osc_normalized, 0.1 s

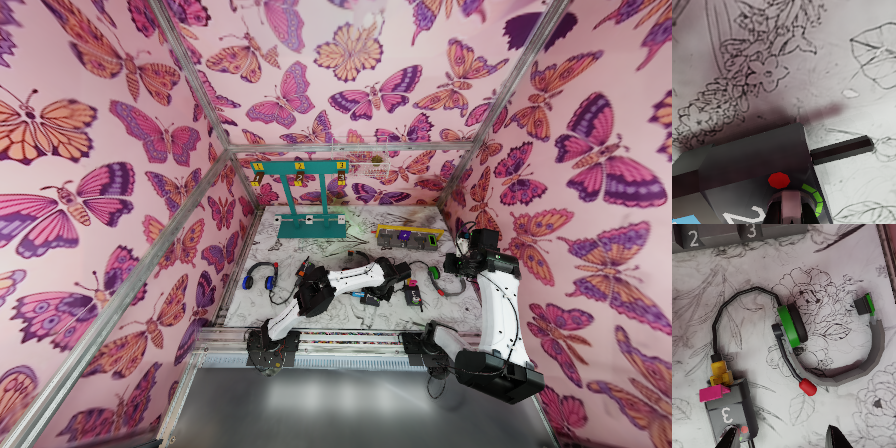R 219 -375 217, 41 -10 -91, -25 -97 0, 43. L 166 -115 49, 1 -2 -100, -49 -87 1, 9. Camera -107 35 872, 63 3 -78, 2 -100 -2

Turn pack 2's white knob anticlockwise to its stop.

[0.000, 0.000, 0.000, 0.000, 0.000, 0.000, 0.03, 0.000, 0.000, 0.000, -0.007, 0.003, 0.204, 0.95]
